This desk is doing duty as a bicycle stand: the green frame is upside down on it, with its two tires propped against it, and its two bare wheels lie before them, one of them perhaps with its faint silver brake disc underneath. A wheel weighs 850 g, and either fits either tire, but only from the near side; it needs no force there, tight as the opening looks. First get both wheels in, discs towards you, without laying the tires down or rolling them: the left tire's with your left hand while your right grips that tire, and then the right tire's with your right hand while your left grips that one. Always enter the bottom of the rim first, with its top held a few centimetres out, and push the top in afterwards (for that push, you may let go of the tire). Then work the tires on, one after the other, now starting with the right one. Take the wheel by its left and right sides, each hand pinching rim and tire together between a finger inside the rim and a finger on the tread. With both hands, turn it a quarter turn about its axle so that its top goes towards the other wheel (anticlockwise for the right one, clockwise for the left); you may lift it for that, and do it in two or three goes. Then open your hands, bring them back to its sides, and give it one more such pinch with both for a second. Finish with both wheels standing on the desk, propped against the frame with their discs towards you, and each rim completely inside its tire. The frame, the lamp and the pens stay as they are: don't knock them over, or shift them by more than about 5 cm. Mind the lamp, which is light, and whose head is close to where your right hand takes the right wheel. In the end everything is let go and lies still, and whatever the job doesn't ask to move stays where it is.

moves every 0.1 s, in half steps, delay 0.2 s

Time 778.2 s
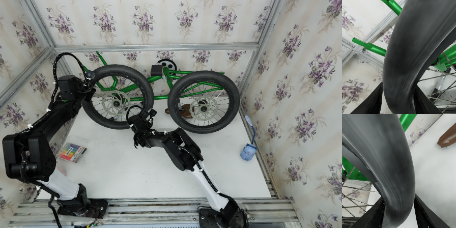C548 R455687415486534593570570485055 L392635425490531595583555490057

R496496500
R494498498
R494498498
R494498498
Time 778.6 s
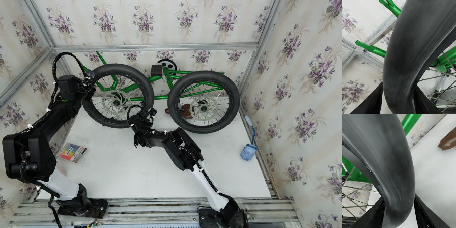C548 R455686416486533593570570486055 L392634425491530595583555491057

R494498498
R494498498
R494498498
R494498498
R494498498
R494498498
R496508499 L501508503
R500516500500502500490 L504516501500500500490
R500536500 L502534505
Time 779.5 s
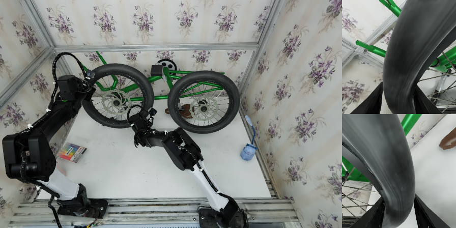C548 R455686416485533593570570486055 L392634425491530595583555491057

R500554500 L504554508500502500490
R499558502498504499490 L503560514498504499490
R500556500494504498490 L502558518494504500490
R502538501492504499490 L503542520494502500490
R501524503492504499490 L501530520492502499490
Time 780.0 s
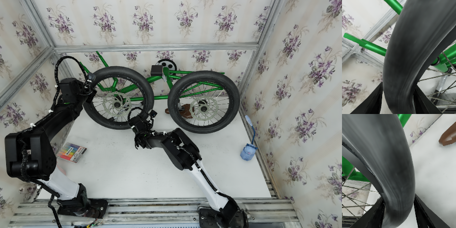C548 R455692417485534593570570486055 L392640427491530595583555490057

R500526500490502498490 L501530520490502498490
R501526498492502499490 L502530518489500500490
R501526496494502500490 L503528510489500500490
R501526496494502498490 L502528507489500500490
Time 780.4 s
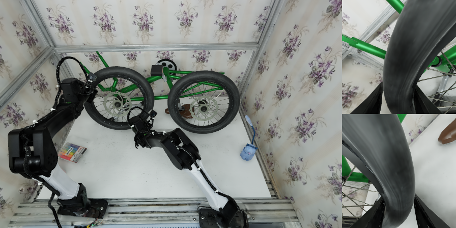C548 R455692417486535592570569484055 L392640429493530595583555489057

R501526496494502498490 L502528505490498498490
R501524496494502498490 L502528505490498498490
R501524496494502498520 L502528505489498500520
R502524494494502498520 L503528503490498498520
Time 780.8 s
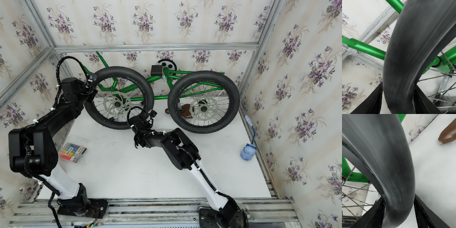C548 R455692418486535592570570484056 L392640429493530595582555489057

R504524495494500498518 L501528503490498498518
R510540491492502493500 L500544496486498497500
R510540491492502493500 L500544496486498497500
R510538491492502493500 L500542496486498497500
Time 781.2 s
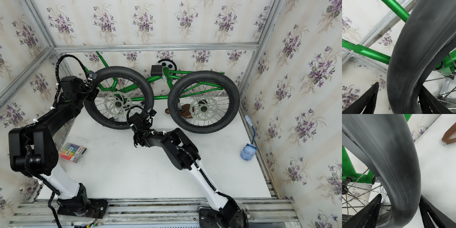C548 R454690418485534593568571485074 L392638430493528596582556490075

R511534483492500493500 L500540487486498497500
R512526474492500493500 L502536477486498497500
R513510454492500493500 L505526453488500498500
R508484439496498494500 L507518430488500498500
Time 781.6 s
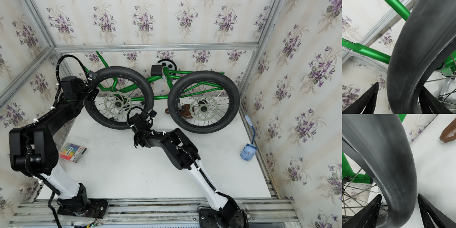C548 R456694417487536593569571482074 L392638430492529596582556490075

R513460437498496489500 L507524417488498491500
R515450442499494480500 L506534417487496484500
R519430471503492469500 L501572434483492470500
R524412494507488460500 L496604447481490461500
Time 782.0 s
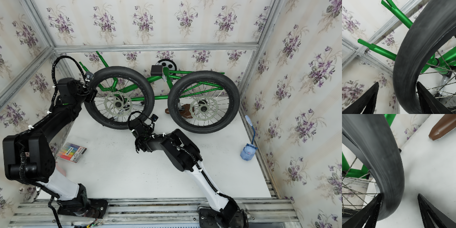C548 R457694409487538592571568482074 L392633422492524597584554494075

R522402508509486452500 L495618456481488452500
R527400514509484448500 L493616457485488449500
R531400520510484444500 L489602455489486449500
R532396523510482444500 L486590456493484446500
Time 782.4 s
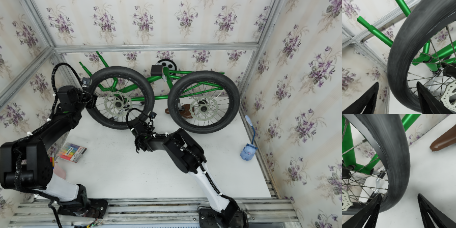C548 R459686409488538592583554489074 L392644417492529595593536497075

R530390522510480444500 L491586456494484447500
R525388520510480446500 L491588456495486445500
R521390518509478448500 L493590457493486446500
R518398513509480452500 L492584459493488450500
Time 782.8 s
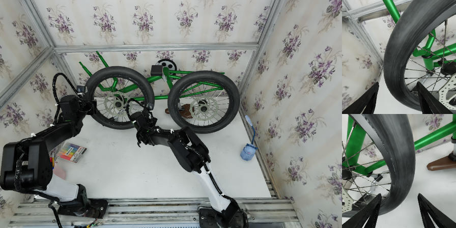C548 R463677413491537593595531496074 L390653413490529595599512506075

R516414508507482460500 L496574464491490460500
R513422505504484465500 L497572467489492466500
R511426504505484470500 L497574467487494472500
R509426504505486476500 L497578467484496475500
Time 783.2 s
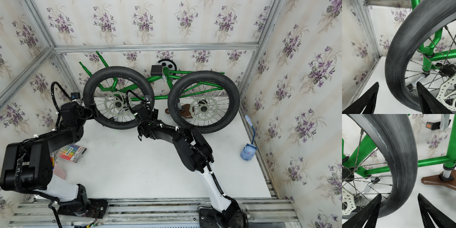C548 R466669416493536593599511504074 L389658411490527596599491513075

R510426502505488481500 L497580469482496478500
R508424501506490485500 L499580470482498480500
R507428498506490489500 L500578472480500484500
R507426498508490490500 L500580470478500483500
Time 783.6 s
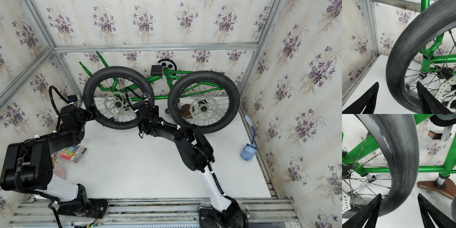C548 R467667418493537593600499508074 L388660410490525596597481515075

R509426499508490490500 L500580470478498483500
R506428500507492492500 L501580468478498485500
R505430498506494496500 L500578470478500490500
R503434497504494500500 L502574473477500493500
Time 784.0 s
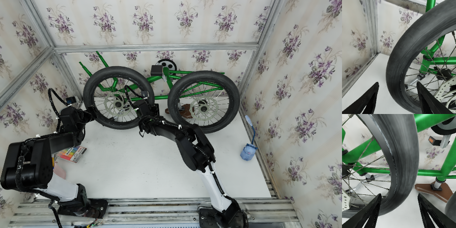C548 R468665418493537593599493510074 L388661409490524596595474516075

R504440495504494501500 L502572473478502496500
R504442495504494501500 L502570473475502497500
R504442495506496502500 L502572473475502497500
R501444496507496505500 L502562477477502498500
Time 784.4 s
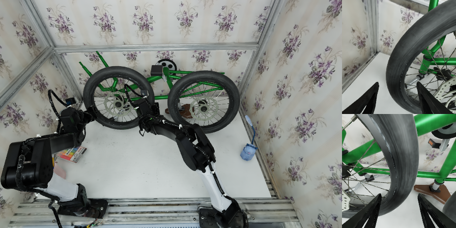C548 R468664418493537593599491511074 L388663408490525596595472517075

R501460498505498504500 L502546484484502498500
R498486499 L502530490489502500500
R500508500 L500516494494500500500
R500518500 L501506498
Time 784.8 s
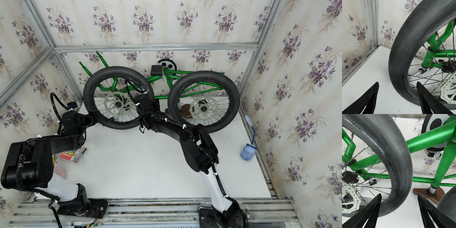C548 R468654418490533594599494512074 L388670406491533594594472518075

R500518500
R500516500
R500514500 L499496502
R500514500 L499496502
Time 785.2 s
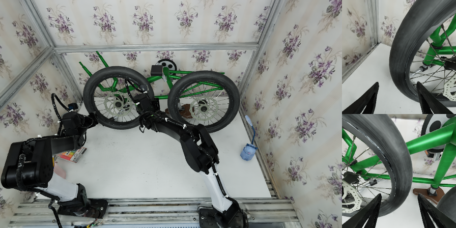C548 R468655418490534594599494513074 L388671405491535593594473519075

R500514500 L499496502
R500514500 L499496502
R500514500 L499496502
R500514500 L502496501
R500514500 L502496501
R500512500 L502496501
R500512500 L502496501
R499510502 L502496501
R499508502 L499496502
R499506502 L499496502
L499496502
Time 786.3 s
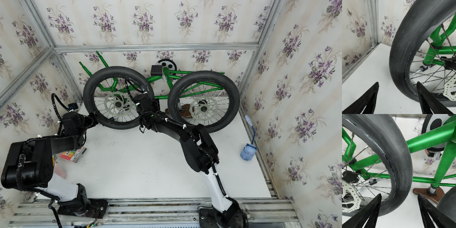C548 R468656418490534593599493513074 L388671405491535593594473519075

L502496501
L500496500
L499496502
R504510512500502504500 L499498515501502503500
R505520526502504507500 L498498527502502505500
R506522536502504507500 L496502544502502507500
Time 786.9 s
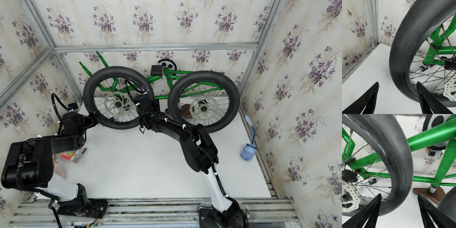C548 R468657418491535593599493513074 L388671405491534594594473519075

R502514541504502508500 L495500554504502508500
R495490530505500510500 L495492541504502506500
R489466517508498512500 L498488523
R486458508508498512500 L500486511
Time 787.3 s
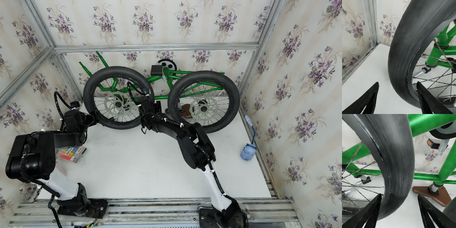C548 R471666423494537593599492510074 L387673411491535593595475518075

R485460505507498509500 L501488509
R488464504507498509500 L501488509
R488468504505498508500 L502488507
R489478502504498506500 L500492511
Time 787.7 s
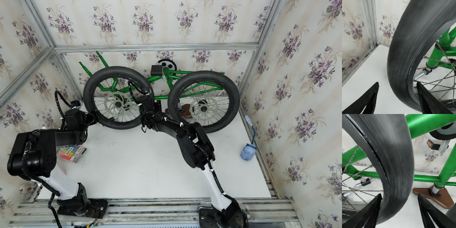C548 R470663424493536593599494510074 L387673412491534593595476518075

R491482501 L500498513
R495492502 L499506521
R498500506 L499512525
R497502507 L498512523
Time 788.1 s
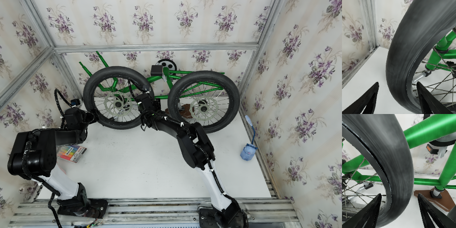C548 R469660425492534594599496510074 L387672414492533594596476517075

R498506512 L499508515
R498514516 L498504510
R499520519 L499504508
R503520520 L499504508
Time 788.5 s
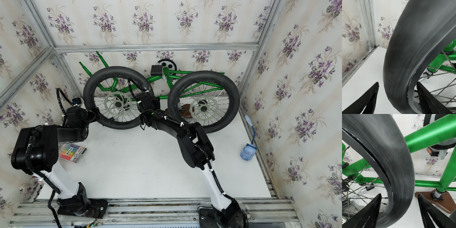C548 R468659426491532594599497511074 L387673417492533594596476517075

R507520520 L498506506
R510518519 L499504504
R510518512 L499504502
R508520507496500494500 L499504502
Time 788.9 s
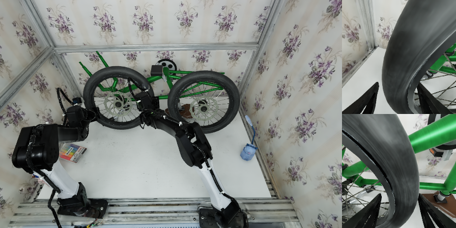C548 R467660428490532594599498511074 L387673418492533594596476517075

R511516506496502494500 L499504502
R509514505496502494500 L497504501
R511514506496502494500
R511514504
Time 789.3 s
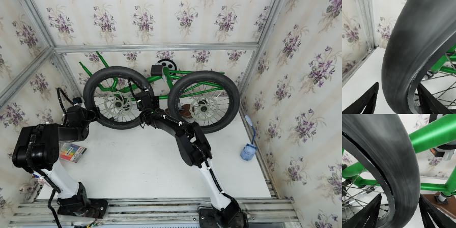C548 R467660429490532594599498511074 L387673418492533594596476517075

R511512504
R509510504
R504508500
R501506498
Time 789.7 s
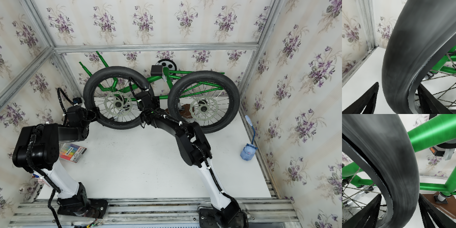C548 R468661430491533594599497510074 L387673418492533594596476517075

hold
R499502497
hold
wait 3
R499502497
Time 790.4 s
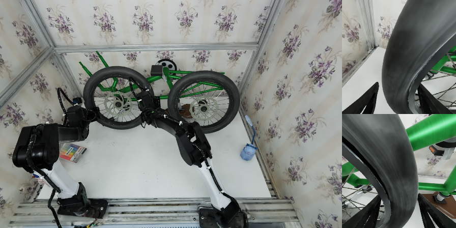C548 R468662430492534594599496510074 L387674418492533594596476517075

R499502497
hold
R498502499500500500460 L502500501500500500460
R498502499500500500460 L502500501500500500460
R500500500501500503460 L500500500500500500460
R500500500501500503460 L496502499500498500460
R500502500501500503460 L496502499500498500460
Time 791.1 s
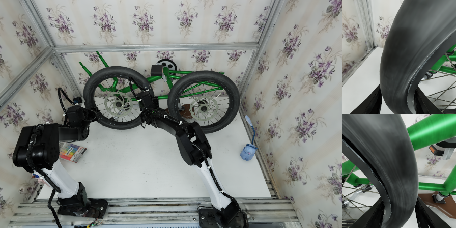C548 R469662430492534594599495510056 L387673418493533594596476516057

L498502499500498500460
R500488494 L499490491
R500476489 L499478487
R502466484 L499468480
R504456478 L501458475
R505456481 L502458477
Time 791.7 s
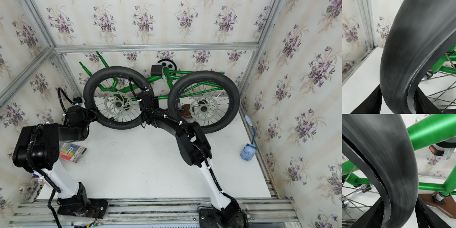C548 R468662430491534594599495511057 L387673418492534594596476517057

R506454483 L502460484
R506450485 L504460491508500501490
R507448488504504500490 L503458493511502500490
R507448488504504500490 L502458494511502500490
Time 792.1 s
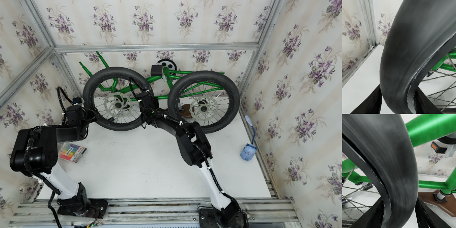C548 R468663429490536593599496512057 L387673416491538592596477518057

R507448488506504500490 L502458494511502500490
R505448491508504501490 L503458499513502500490
R505450498510504502490 L500456504516500502490
R504454501512504509490 L498442512518502509490
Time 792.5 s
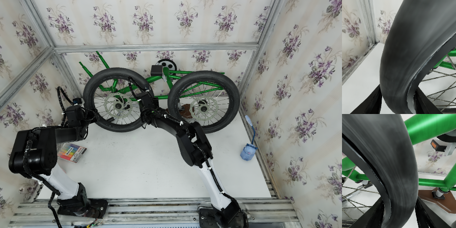C548 R469663427491540591599495511057 L388674413492541591595476519057

R501458503513506516490 L494430517518504513490
R501476498513510528490 L489408524517508528490
R497490497514514542490 L485386533519512539490
R491506495515518552490 L485368541521516553490
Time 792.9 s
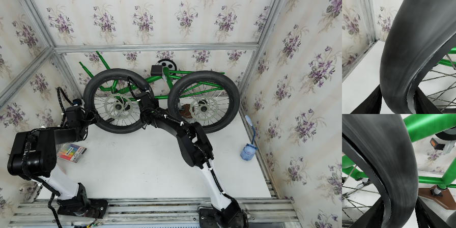C548 R469664425492541591599496511057 L388674412493543590596477518057

R486512497516520559490 L485356546523518558490
R480514497517522562490 L491348548524520560490
R473516498516522566490 L496344545525522565490
R468516501519522565490 L503348544524522562490
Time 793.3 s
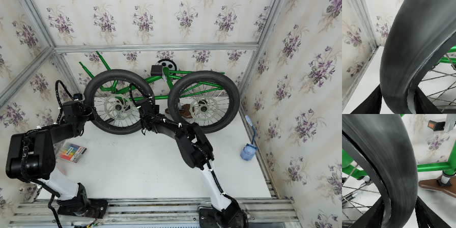C548 R469672421492541591599515502057 L386666415492544590599497510057

R466516506517520562490 L506354541524520560490
R468514511518516556490 L504374534523516553490
R471514515515514551490 L508390529521514546490
R475510516515512544490 L512402526519512541490
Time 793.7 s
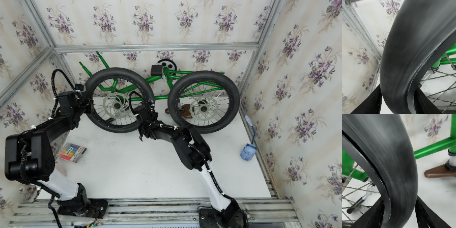C548 R465677417492538592593536493057 L386654419492539591598518501057

R478504519517512540490 L514404526519512539490
R482498521518512539490 L516406525521512536490
R483494522519512535490 L516410525520512533490
R487490523518512530490 L517416523519510529490
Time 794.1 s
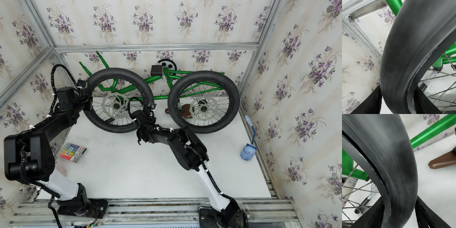C548 R462682416491538592588546489057 L386650421490539592596529498056

R489488524517512530490 L518418522520510527490
R489488524517512530490 L518420522518510526490
R489486524517510528490 L518422522518510526490
R493482525518510526490 L516424521519510522490
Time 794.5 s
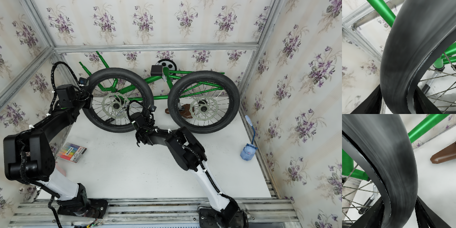C548 R460684415490538592585552487057 L387647421490538592593535496056

R496476528518510522490 L515430518519510518490
R498476529518508520490 L513434518520508516490
R498476529519508518490 L513434518520508516490
R500474530519508518490 L513434518520508516490
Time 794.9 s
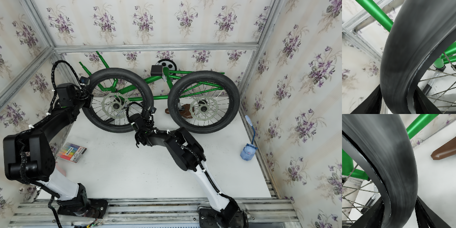C548 R459685414490538592583554486057 L387646422490537592592538495056

R500474530517508517490 L511438517518508515490
R497476525516506515490 L506448513515506510490
R495478519512502509490 L499462508512502507490
R499482515509500505490 L496476505509500504490
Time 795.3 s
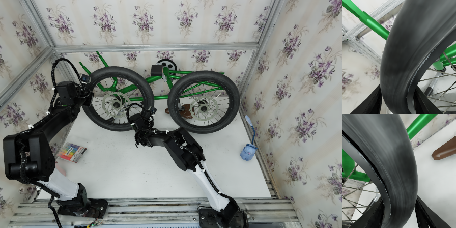C548 R459684416491534594579559486057 L389641423491533594590543494056

R498486510505500504490 L497486503
R499488508 L497490501
R499488508 L497494501
R500490506 L498496499
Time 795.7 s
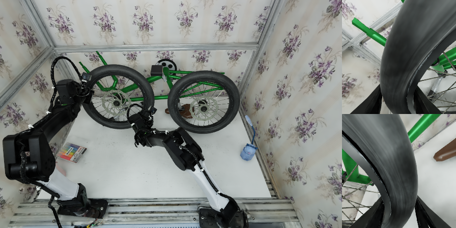C548 R459684417492531595578561487057 L390639424492530595589545494056

R499492504
R499494502
R497496501
R497496501
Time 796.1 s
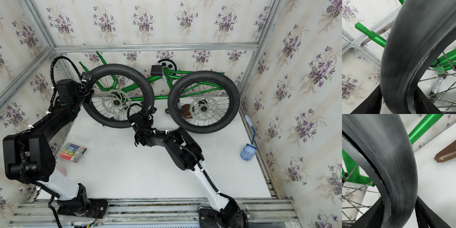C548 R459683417492530595578561487057 L390638424492529595589545494056

R497496501
hold
L498504499
L498506499
L498506499
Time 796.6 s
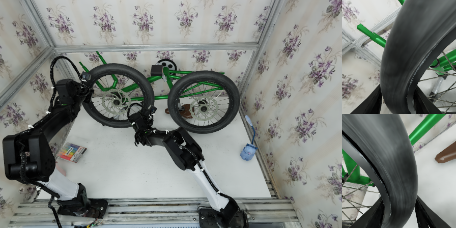C548 R458682418491530595578561488057 L390637424492528596589545495056

R498510499 L500514504
R497520501496502499490 L501522509498502499490
R497540503494502500490 L500542517496502500490
R499558504492504499490 L502562524492504499490
R502564501490504498490 L503572527490504498490
R507564498491506496490 L503576527489504496490
R507552494491504495490 L504564518491502496490
R507538494493504495490 L502550511493502497490
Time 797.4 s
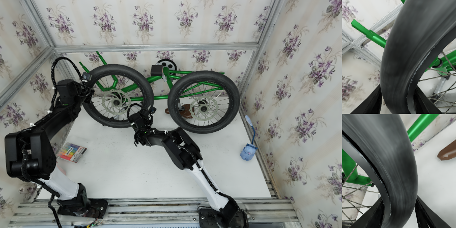C548 R457687419491531595577562487057 L389641427492529595588546494056

R507530494495504496490 L504540508495502496490
R507530494495504496490 L504540508495502496490
R507530494495504496519 L504540508495502496520
R507530494495504496519 L502540507495502496520
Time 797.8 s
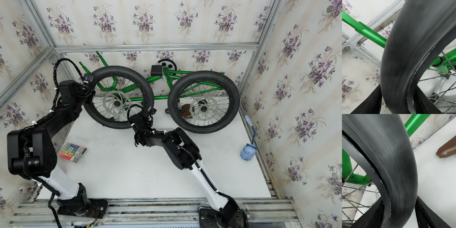C548 R457688419491532594577562486057 L389642427492530595588546493056

R507528494495502496517 L502538507493500495518
R507538492491502495500 L503550503488500491500
R510542491491502495500 L499552502486498491500
R510542491491502495500 L500550500486498491500
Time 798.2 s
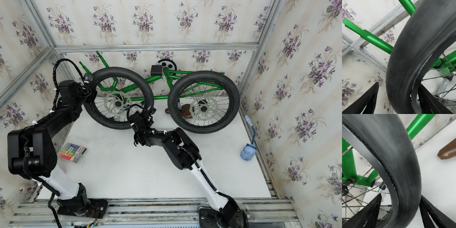C548 R457686420492530595576563487074 L390640428492525596587549494075

R509538482491500495500 L502548490484498492500
R510534474492500493500 L503544480484498492500
R510526450490500492500 L504536456484498492500
R509512431491498490500 L506530432482498491500
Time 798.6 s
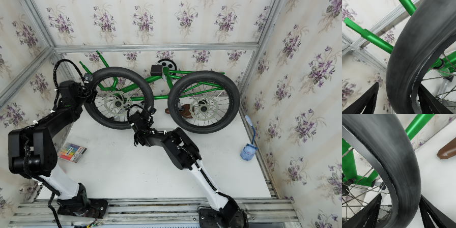C548 R458687419493529595576564486074 L390640428492524597587548495075

R505480429493492485500 L505534419482496485500
R504456437493488478500 L502554420479494477500
R505442463496482466500 L497600435471492463500
R509442482494478453500 L491636450464490452500
